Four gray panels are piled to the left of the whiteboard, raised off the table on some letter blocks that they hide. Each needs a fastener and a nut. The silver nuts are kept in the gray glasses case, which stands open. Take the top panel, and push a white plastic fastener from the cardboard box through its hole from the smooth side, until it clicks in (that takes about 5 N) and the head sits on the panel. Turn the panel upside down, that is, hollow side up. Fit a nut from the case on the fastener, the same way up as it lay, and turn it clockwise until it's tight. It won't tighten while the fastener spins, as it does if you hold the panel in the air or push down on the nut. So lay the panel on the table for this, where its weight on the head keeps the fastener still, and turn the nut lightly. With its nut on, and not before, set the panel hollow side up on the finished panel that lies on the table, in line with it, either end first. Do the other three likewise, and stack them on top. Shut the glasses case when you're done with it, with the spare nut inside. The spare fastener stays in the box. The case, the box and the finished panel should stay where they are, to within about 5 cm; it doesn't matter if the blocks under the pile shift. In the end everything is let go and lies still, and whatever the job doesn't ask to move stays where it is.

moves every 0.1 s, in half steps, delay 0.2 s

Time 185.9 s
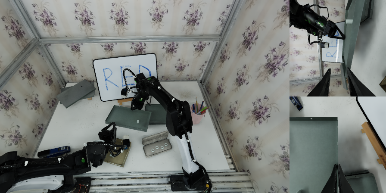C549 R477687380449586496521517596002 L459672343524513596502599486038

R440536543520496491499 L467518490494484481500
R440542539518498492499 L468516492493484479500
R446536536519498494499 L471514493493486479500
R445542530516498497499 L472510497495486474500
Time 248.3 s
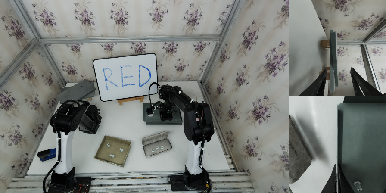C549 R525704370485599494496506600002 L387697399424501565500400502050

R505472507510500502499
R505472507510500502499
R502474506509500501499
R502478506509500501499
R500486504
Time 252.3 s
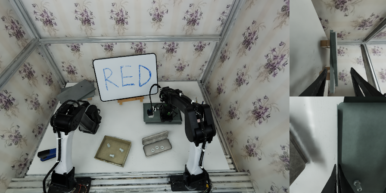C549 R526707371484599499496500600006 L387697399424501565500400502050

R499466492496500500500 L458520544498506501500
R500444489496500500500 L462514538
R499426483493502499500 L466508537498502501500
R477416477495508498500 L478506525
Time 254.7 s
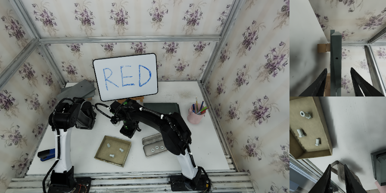C549 R477697340500600498543501590028 L377700407425501566500400502050

R454486463505528507500
R465494474503524507500
R472498481503520507500
R478502483502516506500
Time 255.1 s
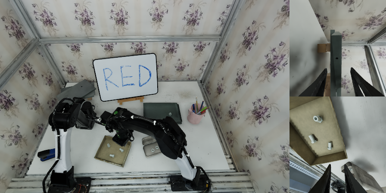C549 R471699330503600498554500584028 L377700407425501566500400502050

R484506483502512504500
R487510480501508502500
R489506481501508502500
R489504485501508502500
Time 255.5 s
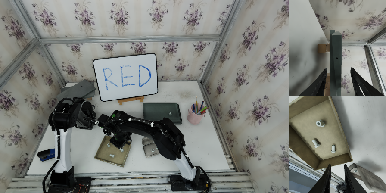C549 R468701328502600499559500580028 L377700407425501566500400502050

R490500487502508504500
R490502487501506502500
R492500486
R493496490
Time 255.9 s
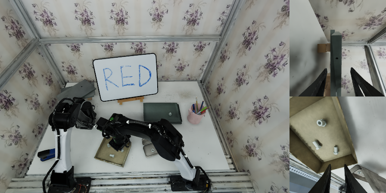C549 R467704326503600499562499579028 L377700407425501566500400502050

R495490493
R496488495
R496488495
R496488495
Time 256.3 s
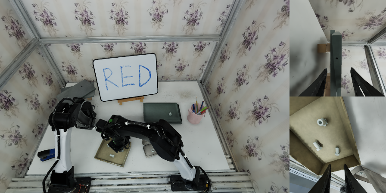C549 R466705325503600499562499578028 L377700407425501566500400502050

R497488497
R497488497
R497488499
R497488499
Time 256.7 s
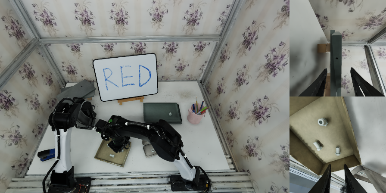C549 R466705325503600499563499578028 L377700407425501566500400502050

R498488501
R496490502
R496490502
R496490502
R498490501
R498492501
R498494501
hold
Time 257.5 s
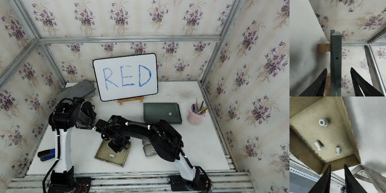C549 R466704325503600499563499578028 L377700407425501566500400502050

hold
hold
R490522507500496504500 L500500500500500500460
R482542514502492510500 L500500500500500500460
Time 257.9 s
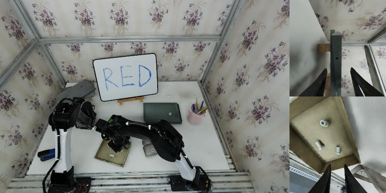C549 R466704325502600499563499578028 L377700407425501566500400502050

R488562512501492506500 L500480500503500503469
R498572505501492502500 L500464500506500504488
R499558503 L500464500504500505489
R504554500498498496500 L500452500507500506489
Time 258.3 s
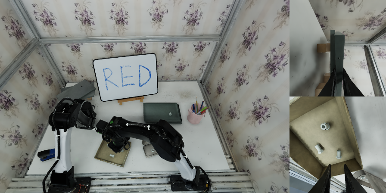C549 R464707325499600501561500579028 L377700407425501566500400501012

R508548499497498493500 L500442500508500508489
R514548496496498491500 L499436498510500509490
R515548496493498490500 L499434498510500509490
R515544496493498490500 L499430498511500506490
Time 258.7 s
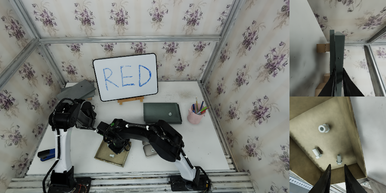C549 R464711326497600502561501580028 L377699407425500566501400502012

R514540496495498489500 L499428498513500505490
R514538496495498489500 L499424498513500505490
R514538496496498491500 L499422498516500506490
R514536496494498492500 L499418498518500506490
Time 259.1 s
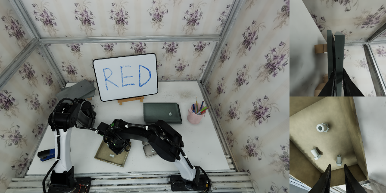C549 R464712326497600502560500580028 L377698407425499566504400504012

R514530496494500492500 L499420498519500503490
R508518499498500494500 L497424499520500502490
R504506500 L499426498522500499490
L499428498522500499490
